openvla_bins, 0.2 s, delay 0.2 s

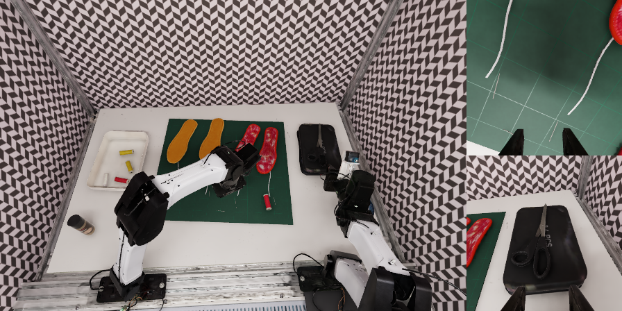R 344 41 863, 5 -56 83, 100 8 -1, 38. L -22 113 884, -7 36 93, 90 -38 21, 36. Camera 877, 1 -54 -84

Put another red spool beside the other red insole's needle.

128 128 128 128 128 128 101 106 125 130 124 121 117 101
